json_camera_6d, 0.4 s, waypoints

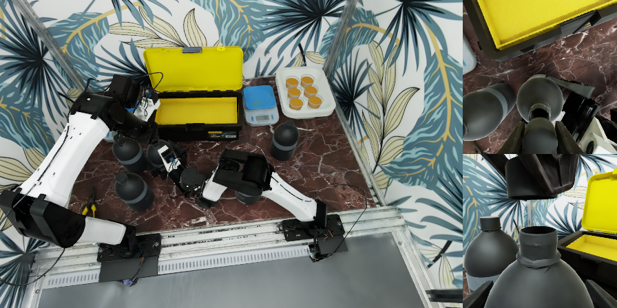R -252 -11 851, -65 -72 23, 75 -58 33, 89. L -254 -58 766, 14 18 97, 94 29 -19, 29. Camera 852, -2 -51 -86
{"right": {"position": [-0.252, -0.011, 0.851], "rotation": [0.105, -0.383, -0.918, 0.750, -0.576, 0.326], "gripper": 0.089}, "left": {"position": [-0.254, -0.058, 0.766], "rotation": [0.315, -0.941, 0.124, 0.938, 0.288, -0.192], "gripper": 0.029}}

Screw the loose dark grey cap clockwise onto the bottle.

{"right": {"position": [-0.252, -0.011, 0.851], "rotation": [0.103, -0.383, -0.918, 0.748, -0.578, 0.325], "gripper": 0.084}, "left": {"position": [-0.253, -0.050, 0.789], "rotation": [0.303, -0.943, 0.137, 0.943, 0.275, -0.190], "gripper": 0.014}}
